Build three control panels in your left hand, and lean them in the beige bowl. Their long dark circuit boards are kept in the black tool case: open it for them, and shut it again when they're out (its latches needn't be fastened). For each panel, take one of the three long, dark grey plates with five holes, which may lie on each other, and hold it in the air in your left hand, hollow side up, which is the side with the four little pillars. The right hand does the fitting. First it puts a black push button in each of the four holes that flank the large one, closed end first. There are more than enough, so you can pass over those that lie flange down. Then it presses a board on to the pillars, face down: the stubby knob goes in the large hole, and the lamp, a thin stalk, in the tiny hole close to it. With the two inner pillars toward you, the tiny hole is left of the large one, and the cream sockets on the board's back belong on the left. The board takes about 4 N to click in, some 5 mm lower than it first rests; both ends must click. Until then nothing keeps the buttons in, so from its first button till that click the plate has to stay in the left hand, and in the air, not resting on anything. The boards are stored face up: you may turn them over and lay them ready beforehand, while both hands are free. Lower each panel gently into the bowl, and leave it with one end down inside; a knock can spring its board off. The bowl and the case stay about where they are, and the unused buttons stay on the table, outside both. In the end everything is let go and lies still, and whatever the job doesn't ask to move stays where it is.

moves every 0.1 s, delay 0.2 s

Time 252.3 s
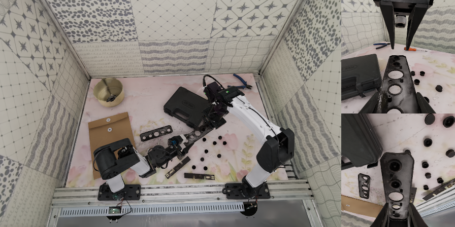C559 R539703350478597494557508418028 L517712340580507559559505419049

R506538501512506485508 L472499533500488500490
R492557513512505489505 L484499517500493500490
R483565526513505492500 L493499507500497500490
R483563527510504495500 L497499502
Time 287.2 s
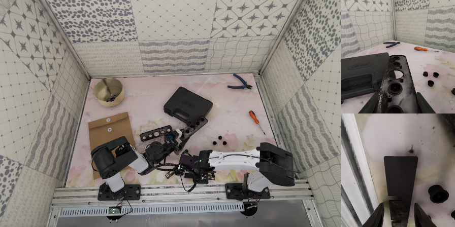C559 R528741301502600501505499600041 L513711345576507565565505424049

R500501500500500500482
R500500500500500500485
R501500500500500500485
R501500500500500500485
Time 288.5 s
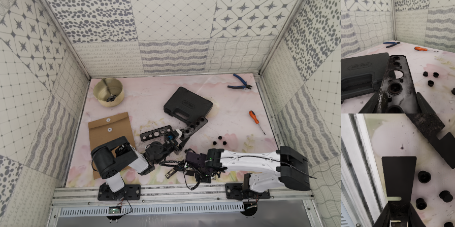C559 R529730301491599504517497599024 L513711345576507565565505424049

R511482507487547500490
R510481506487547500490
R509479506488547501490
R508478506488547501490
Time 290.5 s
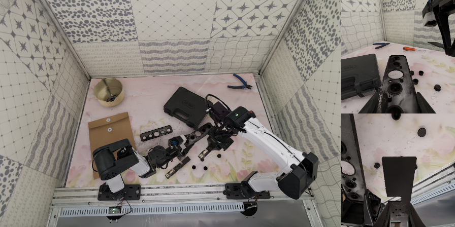C559 R541702327477597490565508424024 L519711337582507557557505418049

R492510524500504502490
R494512508499501501490
R496512500
R498510497
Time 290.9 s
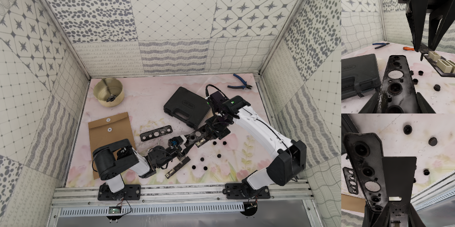C559 R540703337476597491557506418024 L519711337582507557557505418049

R499508496
R498503497
R499503497
R499503497
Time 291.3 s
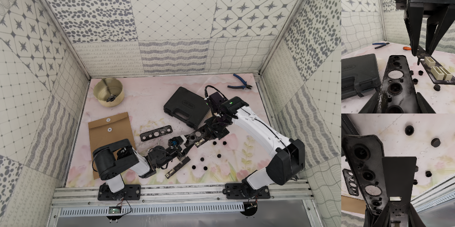C559 R540705338476597491557506418024 L519712337582507557557505418049

R500503496
R500502497
R500502497
hold
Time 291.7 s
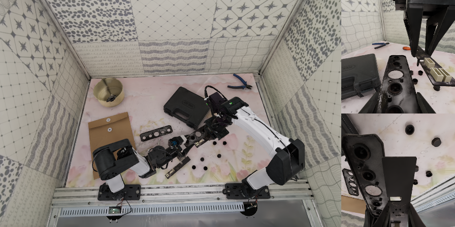C559 R540706337476597490557506418024 L519712337582507557557505418049

hold
hold
hold
hold
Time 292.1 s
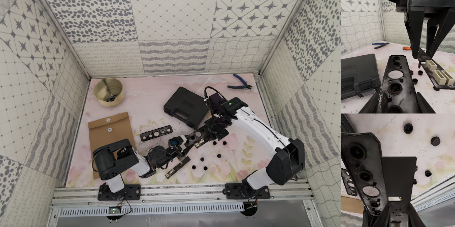C559 R540706337476596489557505418024 L519712337582507557557505418049

R496499505500500500490
R492498509
R486497516499500499490
R481496523
R479498523
R481500520501500499490
R487502513
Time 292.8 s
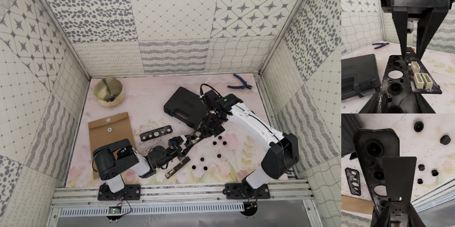C559 R535706342476596489557505418024 L519711337582507557557505418049

R490503509503501500490
R495502507503501501490
R497502506
R499503505
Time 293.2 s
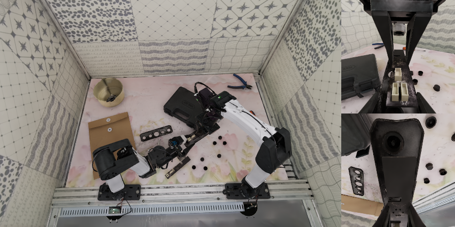C559 R531707344476596489558505418024 L519711337582507557557505418049

R501503503
R501502502
R501502502
R501502502
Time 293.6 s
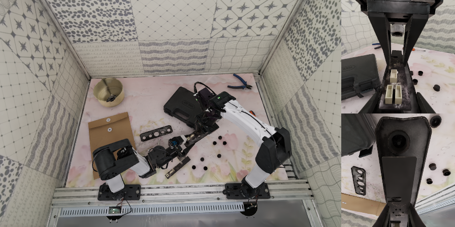C559 R530708345475596490557507418024 L519711337582507557557505418049

R501502502
R501504502500500498490
R501505502
R501507502498500498490
R501508501498500498490
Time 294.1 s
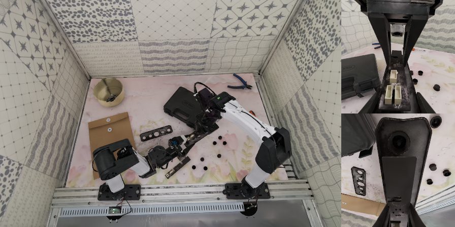C559 R530708345475596490557507418024 L519711337582507557557505418049

R501509501497500497490
R500509501497500498490
R500509501497500498490
R500508501497500498490 L500498500
R500506500 L500497500
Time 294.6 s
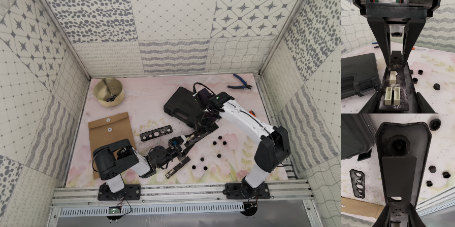C559 R530709346477597490557505418024 L519712337582508557557505418049

R500505500 L500496500
R499504500 L500495500
R499504500 L500495500
R499504500 L500495500
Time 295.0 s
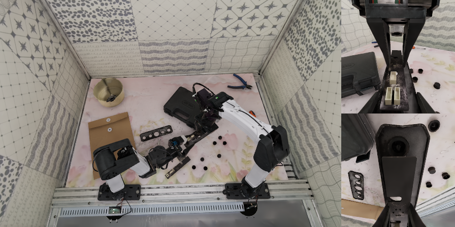C559 R531710346478597489557503418024 L519713337582509557557505418049

R498503501 L500495500
R498502500 L500495500
R498498501 L499497500
R498497501 L499496500
R498497501 L499496501
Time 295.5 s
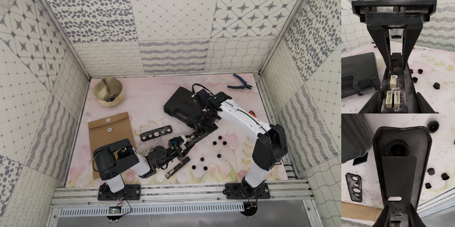C559 R531712346479597487557502418024 L519713337582509557556505418049

R498498501 L499497500
R498498501 L499497500
R498499500 L499498500
hold
hold
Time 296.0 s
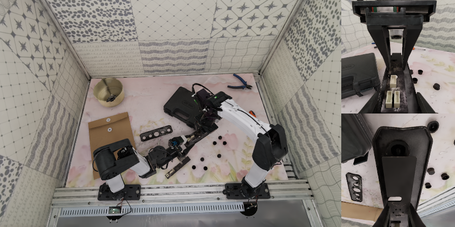C559 R531711346479597487557502418024 L519712337582508557557505418049

hold
R499502500499500502490 L500492501502500497490
R499505499498500503490 L501485501503500495490
R500509499497500504490 L502478501504500492490
R500512498495500505490 L503472501505500490490
R500513498495500505490 L503469501506500489490
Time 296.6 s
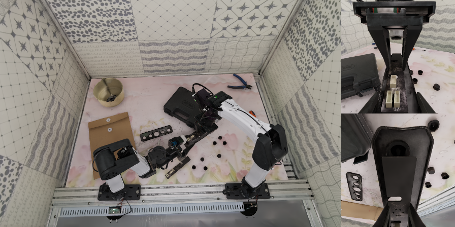C559 R531711346478597487557502418024 L519712337582507557557505418049

R500514498495500504490 L503466501507500488490
R500513497495499503490 L503466501507500488490
R500512497495499503490 L503465501507500488490
R500511497496499502490 L503465501507500488490
